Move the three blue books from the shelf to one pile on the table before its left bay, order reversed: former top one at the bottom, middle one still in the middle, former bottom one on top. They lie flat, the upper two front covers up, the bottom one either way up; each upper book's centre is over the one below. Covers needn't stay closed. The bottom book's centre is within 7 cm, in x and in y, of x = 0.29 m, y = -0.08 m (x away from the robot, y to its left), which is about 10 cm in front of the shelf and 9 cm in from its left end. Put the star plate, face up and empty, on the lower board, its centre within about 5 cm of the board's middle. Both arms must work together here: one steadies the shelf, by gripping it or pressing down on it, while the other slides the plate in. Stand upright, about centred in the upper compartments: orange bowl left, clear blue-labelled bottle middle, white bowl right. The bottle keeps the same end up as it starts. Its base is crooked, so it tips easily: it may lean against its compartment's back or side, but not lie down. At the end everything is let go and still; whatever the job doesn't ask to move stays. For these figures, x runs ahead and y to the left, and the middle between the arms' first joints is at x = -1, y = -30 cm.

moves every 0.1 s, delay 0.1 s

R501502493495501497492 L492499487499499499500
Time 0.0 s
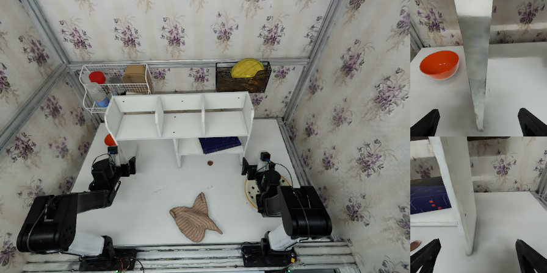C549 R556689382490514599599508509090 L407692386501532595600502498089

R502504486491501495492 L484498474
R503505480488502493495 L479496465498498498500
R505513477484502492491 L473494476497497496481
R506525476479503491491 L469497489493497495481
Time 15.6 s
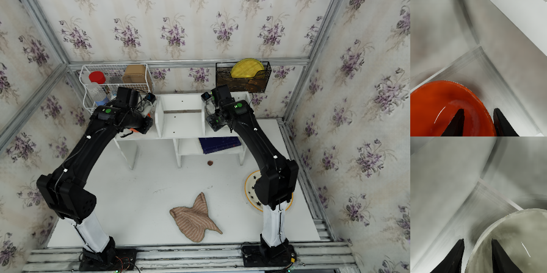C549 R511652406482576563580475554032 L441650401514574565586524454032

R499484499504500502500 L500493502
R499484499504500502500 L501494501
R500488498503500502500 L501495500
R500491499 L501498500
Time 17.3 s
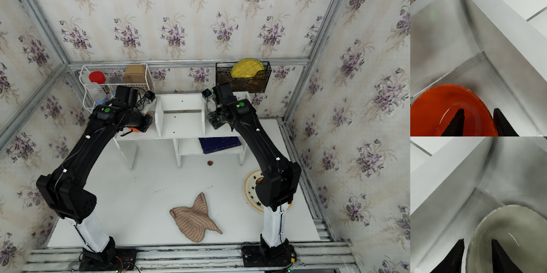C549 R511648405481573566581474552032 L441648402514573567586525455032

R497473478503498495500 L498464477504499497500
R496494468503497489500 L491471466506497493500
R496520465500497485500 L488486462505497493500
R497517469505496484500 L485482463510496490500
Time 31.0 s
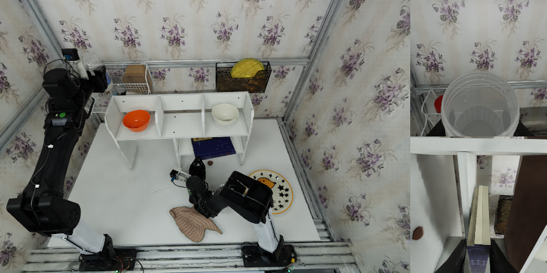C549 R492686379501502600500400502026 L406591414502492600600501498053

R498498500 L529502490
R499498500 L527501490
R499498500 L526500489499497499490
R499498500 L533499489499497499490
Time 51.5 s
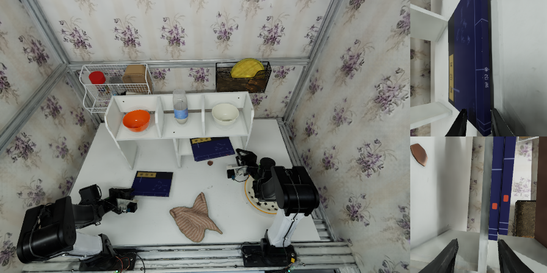C549 R538693391450514585495401514047 L418716354553553566495580440025

L496493506505500503500
L496493506505500503500
L497493506504500502500
L498493505504500502500
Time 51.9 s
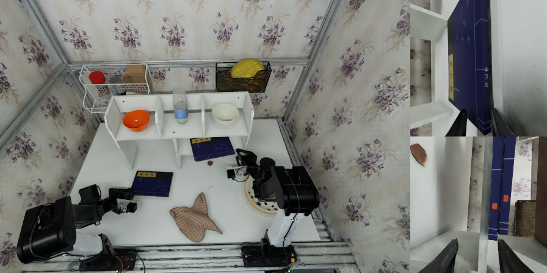C549 R538693391450514585495401514047 L418716354552553567494580440025

L499494505503500501500
L500496503
L500498502
hold
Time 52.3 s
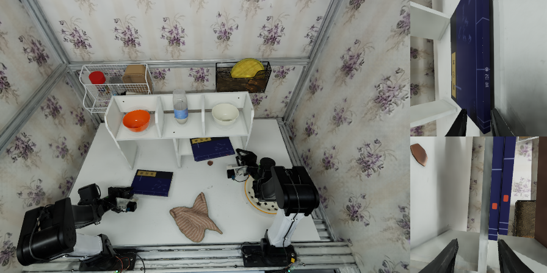C549 R538693391450514585495401514047 L417715355551553568493582443025

hold
hold
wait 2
R497500501501499500500 L500499489
R495501502503498500500 L500498479
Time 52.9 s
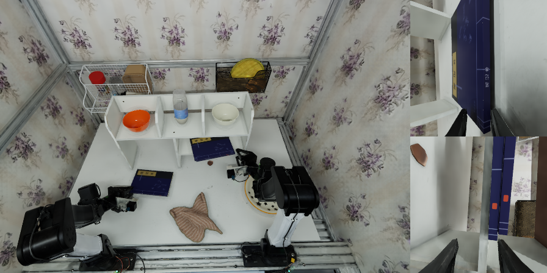C549 R538693391450514585495401514047 L417715355551552569493582443025

R495501502 L501499479
R496503501 L506505481497502498500
R492503499500497500500 L511497484499502496500
R487503498499496500500 L512482486503501495500
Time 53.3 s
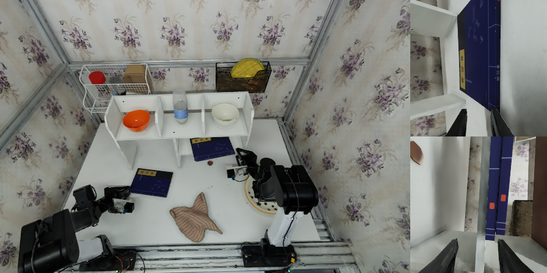C549 R538692392450512586495401511047 L415711354548550572491585447025

R482505497499495500500 L513468488508500495500
R482505497499495500500 L512477489504500494500
R482505496499495500500 L523490493501501493500
R483505496499495499500 L533498498499502493500
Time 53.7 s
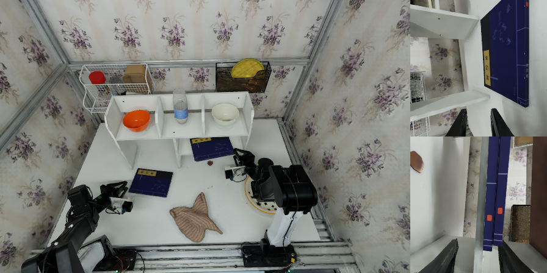C549 R535691391447511584495401510046 L416698354547538579489592462025

R481506495498494499500 L539495504502502495500
R482506496498495499500 L523493508503497497500
R481507495498494499500 L518489514506494499500
R481507494498494499500 L520490516507493499500
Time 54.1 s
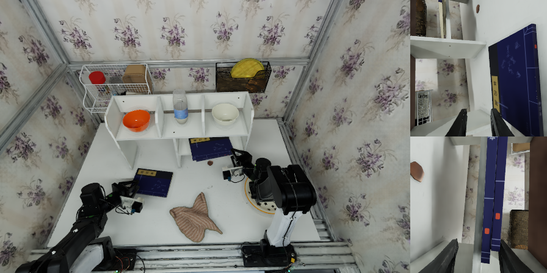C549 R531691390444511582494401509046 L430695354556534576489594466025

R480507494498494499500 L528489517508495500500
R483507495498495499500 L518491516507494500500
R483507494498495499500 L516490518508491499506
R483507494498495499500 L520486521511491498506
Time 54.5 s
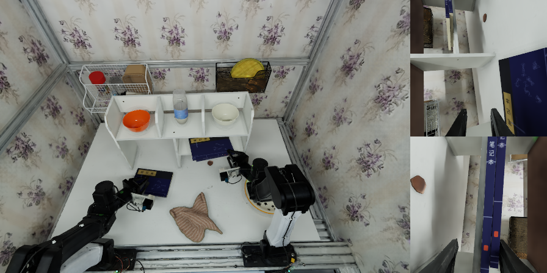C549 R527691389441511580494401509046 L440692358557530576487595472026

R481507493498494499500 L530483522513492498500
R483507494498495499500 L520481521512491497500
R489507496498496499500 L519475523514489495510
R493507498498497499500 L523476523514488493510
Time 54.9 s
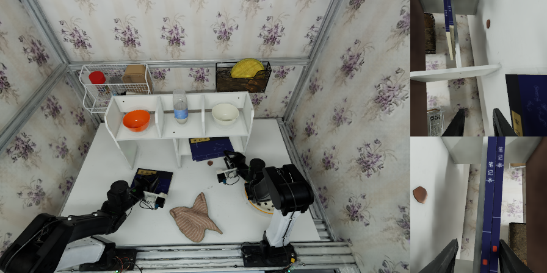C549 R523691388438511577493401509046 L451692361557526578486597478032

R494507498498498499500 L532482522513489493506
R494507498498498499500 L522483519512489493500
R494507498498498499500 L520480520513487491510
R495507499 L522479519513487490510
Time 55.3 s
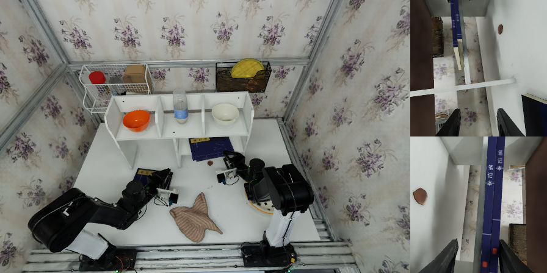C549 R522691387437511577493401509046 L463691365555518582488598486042

R497507499 L531483519512488490506
R498507499 L522485515510489491500
R510506503498502499500 L505486511508489493500
R522506507498506499500 L492489507505491495500
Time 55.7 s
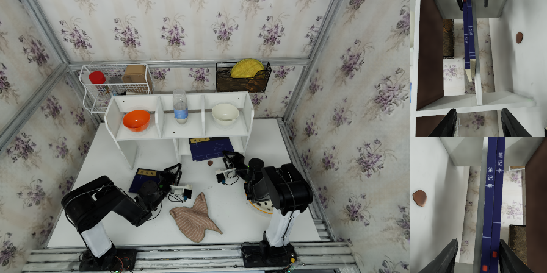C549 R522691388437511577493401508046 L475689370552507585494600495049

R530505494497508500500 L490494505502493496500
R534503481497509500500 L493498503501495497500
R533502471497510500500 L493499502500496498500
R525501475497508500500 L494500502500496498500
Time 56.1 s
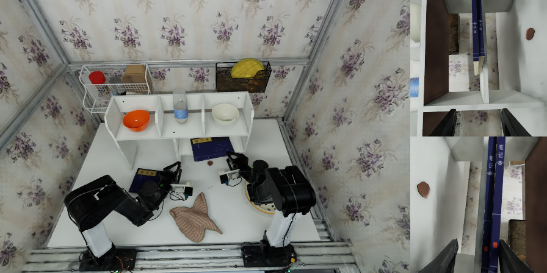C549 R527691385439511579493401509047 L474686371549503587497600498049

R523502484498508500500 L495501501500497499500
R525502491498509500500 L496502501
R526502493499509500500 L498503500
R524498495500508500500 L499503499
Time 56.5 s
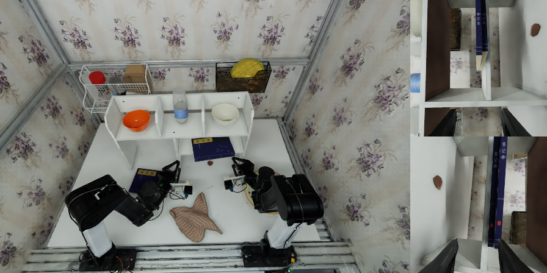C549 R533693379444514582494401513047 L473686371546501589499600499049

R520496495501507500500 L499503499
R517496495501506500500 L500502499
R516496495501506500500 L500503499
R515497496501506500500 L500503499
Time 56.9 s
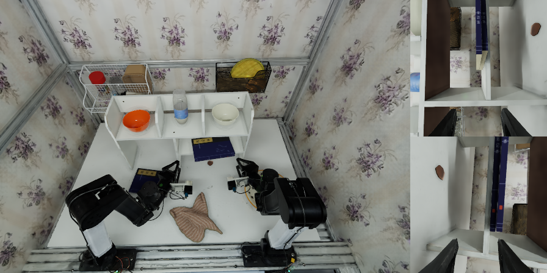C549 R537693378448515584495401514047 L472686371546501589499600499049

R516497495501506500500 L500502499
R514497496501505500500
R512496497501505500500
R509496498501504500500
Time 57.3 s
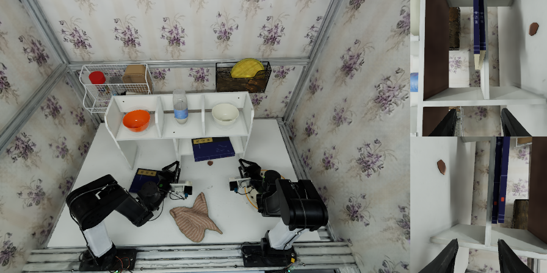C549 R540693377450515586495401515047 L472686371546502589498600499049

R508496498501503500500
R507497498501503500500
R507497498501503500500
R506497498501503500500
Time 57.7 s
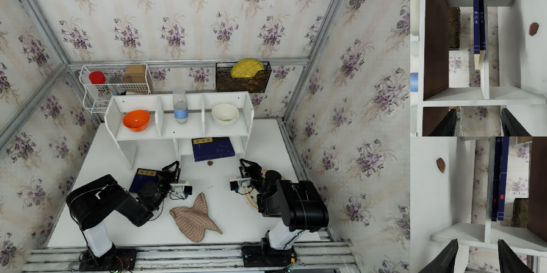C549 R541693377451515586495401515047 L472686371546502589498600499049

R504497499
R502498500
hold
hold
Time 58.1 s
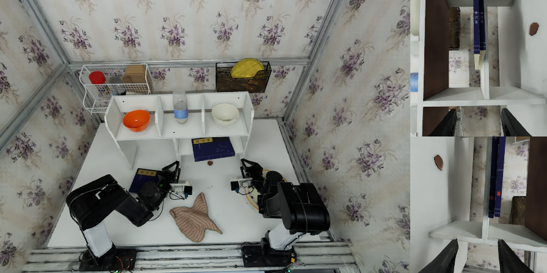C549 R542692377453514587495401513047 L472686371546502589498600499049

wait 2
R497501508
R495501517501499500500
R495501517
R494498520
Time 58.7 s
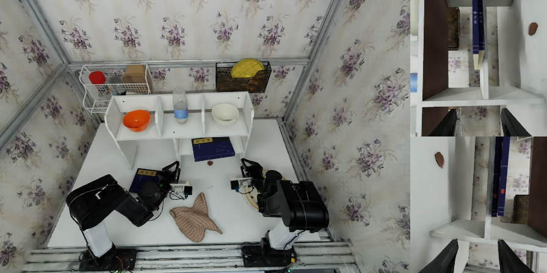C549 R542694379454516587495401515047 L472687371546502589498600498049

R492494518504499500500
R492493519504499500500
R494493515504499500500
R494494513504499501500
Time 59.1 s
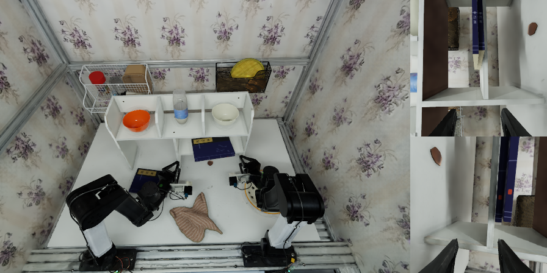C549 R541694383454516587495401515047 L472687371546502589498600498049

R494495512503499501500
R493495513503499500500
R493493514504499500500
R493495513503499500500
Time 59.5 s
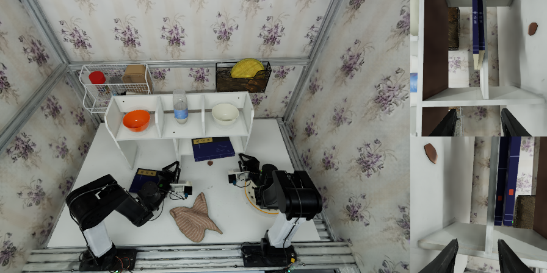C549 R541694386454515588495401514047 L472687371546502589498600498049

R494498512
R494497509
R495497507
R495497505
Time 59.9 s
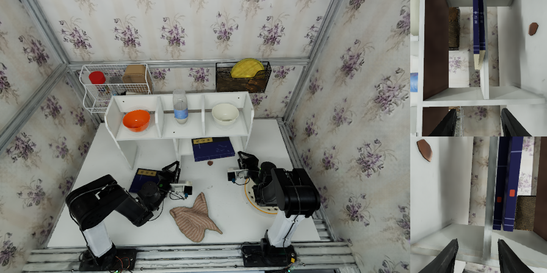C549 R540694388454514588495401513047 L472686371546502589498600498049

R495498504
R495497504
R495498504
R496497504
R498497503
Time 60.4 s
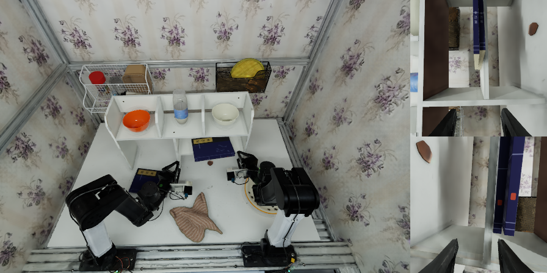C549 R539694389454514587495401513047 L472686371546502589498600498049

R499497501
R500498500
hold
hold
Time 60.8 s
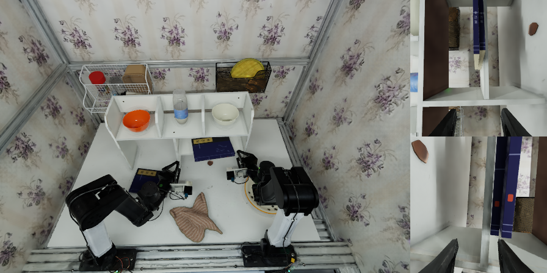C549 R539693390453513587495401512047 L472686371546502589498600498049

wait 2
R493501498500498500500
R486501497500496500500
R481501495500494500500
R480501494500494500500
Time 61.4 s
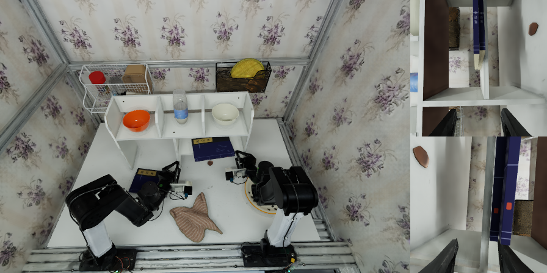C549 R536693389451513586494401511047 L472686371546502589498600498049

R480500494500494500500
R479501493500494500500
R485501495500495500500
R487501495499496500500
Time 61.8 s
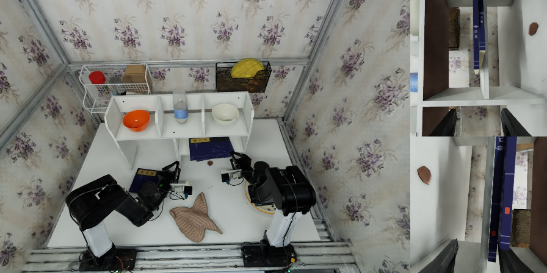C549 R531693388447512584494401511047 L472686371546502589498600498049

R488501495499496500500
R486501495499495500500
R490501496499496500500
R491501496499497500500
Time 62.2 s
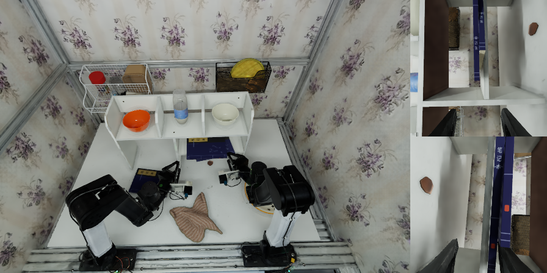C549 R527693387444512582494401510047 L472686371546502589498600498049

R490501496499496500500
R488501495500496500500
R489501495500496499500
R490501495500496499500
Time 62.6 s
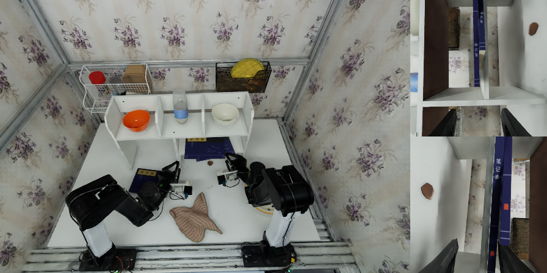C549 R525693386442512580493401510047 L472686371546502589498600498049

R493501497
R495501497
R497501498
R497501498
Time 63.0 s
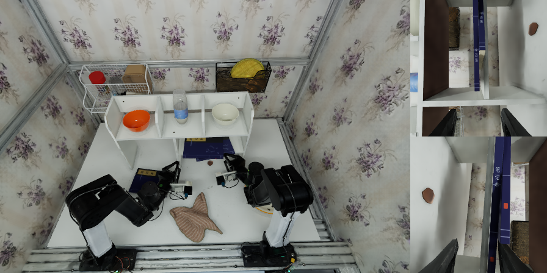C549 R523693385441512579493401510047 L472686371546502589498600498049

R497501498
R497501498
R497501498
R498501498
R498501499
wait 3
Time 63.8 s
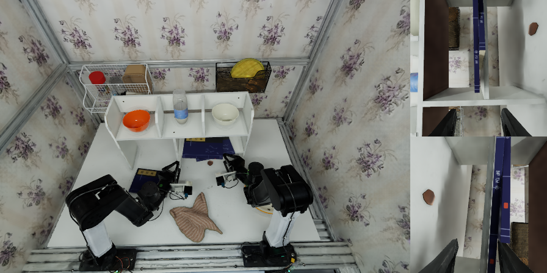C549 R522693385440512579493401510047 L472686371546502589498600498049

hold
hold
hold
R516496500500505501500 L504500509500504500500
R530492499501509501500 L508499518500507500500
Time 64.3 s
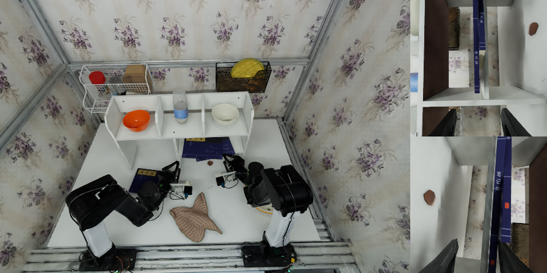C549 R522693385439513578492401510047 L472686371546502589498600498049

R530492499501509501500 L509499518500507500500
R532494486501509501500 L513503517499508500500
R527498474500508501500 L516511514497509502500
R525500469499507501500 L515514514496508503500
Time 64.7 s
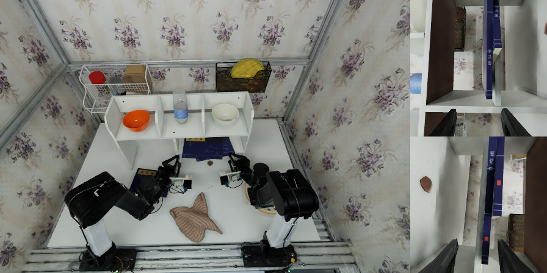C549 R529692383444512582493401510047 L473683377549498587501600501049

R528497479500509501500 L514512513497506502500
R529497490501510501500 L513512510497505502500
R529502494499510501500 L511513509497503502500
R526505494498509501500 L509513508497502502500
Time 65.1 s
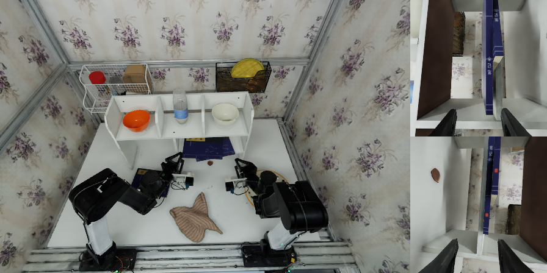C549 R536691376450512586494401511047 L476683381553499585500600501049

R522503494499508501500 L507512508497502502500
R517501495499506501500 L506512506497502502500
R512501496499505501500 L507512507497502502500
R509500497500504501500 L507512509497501502500
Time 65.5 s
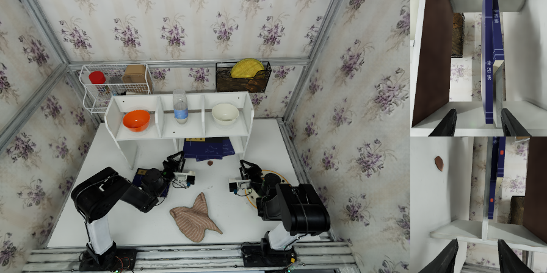C549 R541692375455513588495401512047 L477683382553499585500600501049

R507501497500503501500 L508512510497501502500
R507502497499503501500 L508512511497501502500
R507502498500503501500 L508512511497501502500
R507502498500503501500 L506513508497501502500
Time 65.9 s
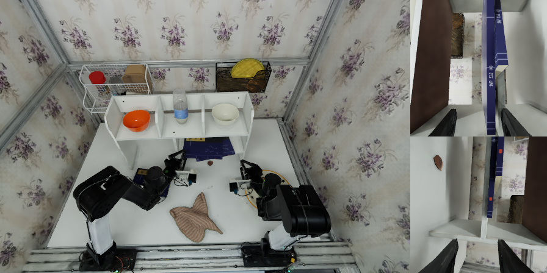C549 R541692375455513588495401512047 L479683385553499585500600501049

R506501498 L504513505497501502500
R504499500 L503513503497501502500
R503499501500501500460 L503513503497501502460
R502499501500501500460 L503513503497501502460
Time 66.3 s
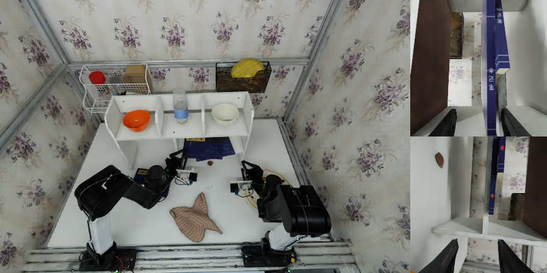C549 R543692374456513589495401512047 L480683385553499585500600501049

R501500501500501500474 L503512503497501502468
L503507503499501501490
L502503502500501500493
L501503501500501500493
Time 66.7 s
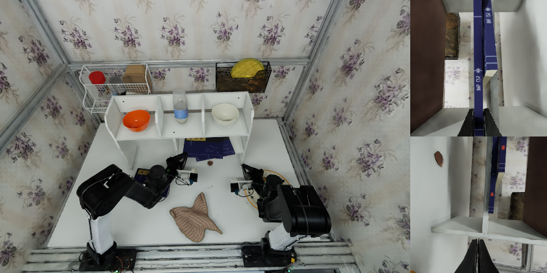C549 R543692374457513589496401512000 L480686386554502584499600499008

L500503499499501500493
L500502499
L500502499
L500502499
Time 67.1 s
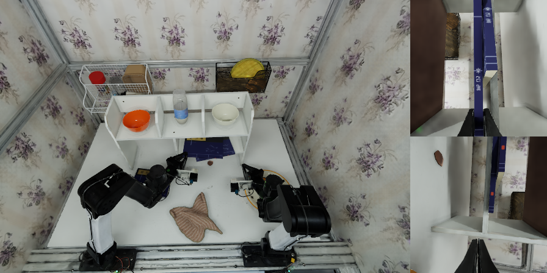C549 R543692375457513590496401512000 L480686387554502584499600499008

L501502499
L501502499
L501502499
L500502499
L500502499
L500502499
L501502499
L500502499
L501502499
L500502499
L500489499
L500475499500500500493
L500463499
L501453500
L503458487504503498493
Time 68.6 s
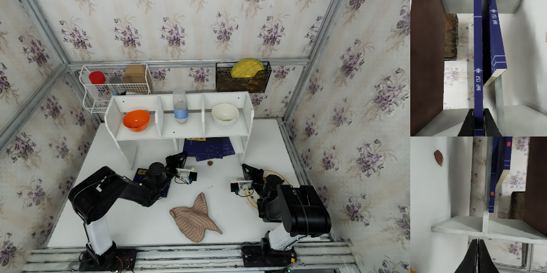C549 R543692375458513590496401512000 L480683386554507584496600494008

L504463473506505496493
L503468468508506495493
L504473461508508495493
L505471460509508494493
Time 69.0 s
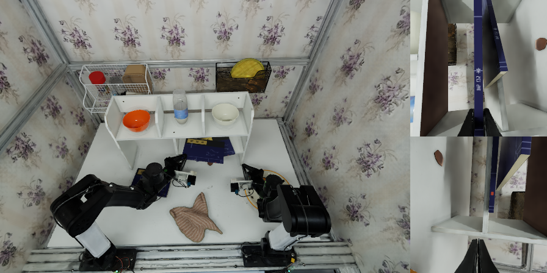C549 R543692375458513590496401512000 L481680378559512580493599491008

L504468463509507493493
L504468461509508493493
L503469460509508492493
L501469463509507492493
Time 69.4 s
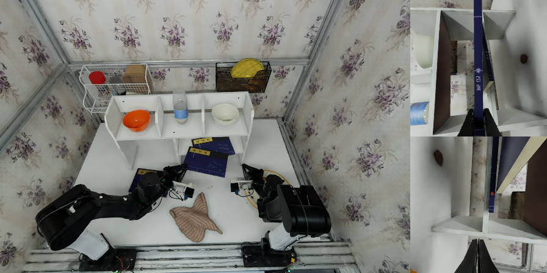C549 R543692375458513590496401512000 L482681367565513575491599490008

L489470469506507493493
L476470475503506494493
L471472480502505494493
L466477489500504495493
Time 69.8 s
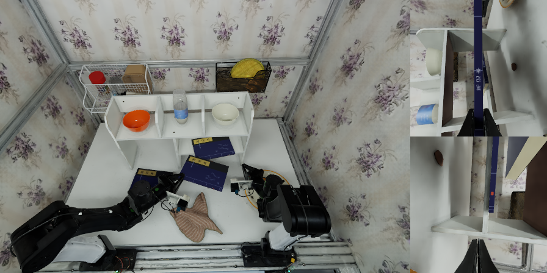C549 R543692375458513590496401512000 L480680354572514568490599490008

L465486496497505498493
L460491499495505500493
L460493498494505500493
L463496495494506501493
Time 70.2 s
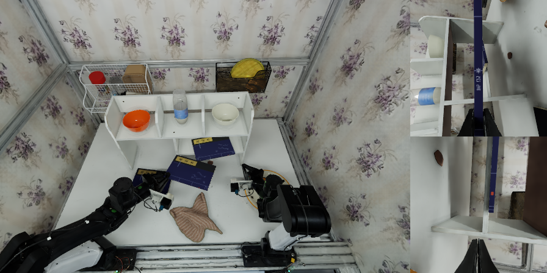C549 R543692375458513590496401512000 L463677354572519567491598482008

L467497494496507502493
L469499496498506502493
L470497499500504501493
L474493501503503501493
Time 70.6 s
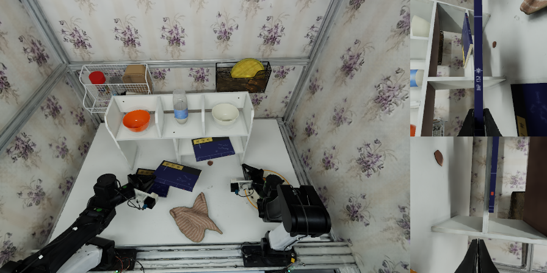C549 R543692375458513590496401512000 L449682353571530564490594468008

L474494503506501501493
L473496506507499502493
L476496507508498502493
L475504508507496503493
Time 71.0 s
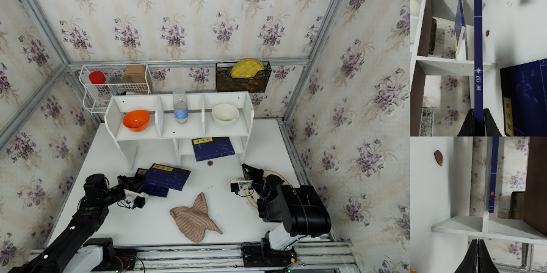C549 R543692375458513590496401512000 L439686354568533565492592462008

L473509508507495503493
L476509508507495503493
L473507511509494504493
L472504513511493505493
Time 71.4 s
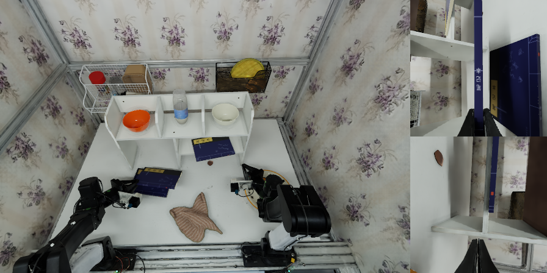C549 R543692375458513590496401512000 L429694355561538570496589455008

L473502513511494505493
L480506512511496505493
L486508511512498506493
L492503509513500505493
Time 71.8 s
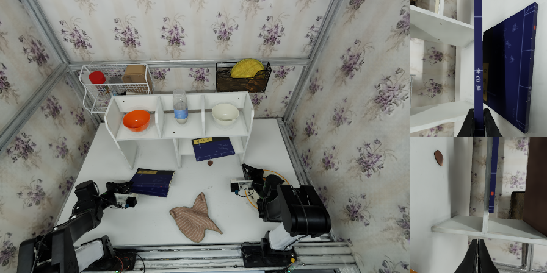C549 R543692375458513590496401512000 L421702357553540574500588452008

L495491509514501506493
L496487508511501505493
L495493506507501505514
L495501504503501506507
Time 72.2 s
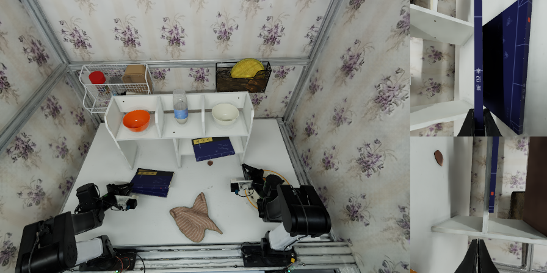C549 R543692375458513590496401512000 L420704357553538575499589455009

L494507502499501506512
L494509501497501506500
L492508503497500506500
L492503505500500506500
